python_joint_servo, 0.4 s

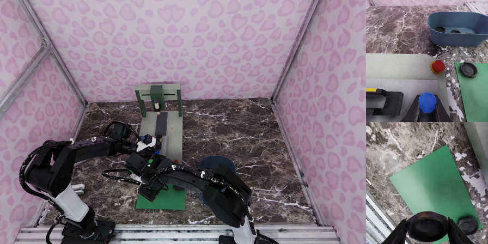R joints 67 110 85 -54 -1 1, 154 68 85, 5 18 -98, 92 -40 -3, 51. L joints -13 98 49 -8 54 52, 313 86 95, 11 -87 -48, -99 -12 0, 19. Camera -123 -116 898, 62 10 -78, 12 -99 -3
right.servo_j([1.162, 1.920, 1.488, -0.946, -0.011, 0.010])
right.gripper.move(0.051)
left.servo_j([-0.231, 1.703, 0.851, -0.135, 0.951, 0.905])
left.gripper.move(0.019)

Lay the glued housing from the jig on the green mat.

right.servo_j([1.248, 2.204, 1.806, -1.165, 0.017, 0.205])
right.gripper.move(0.039)
left.gripper.move(0.014)
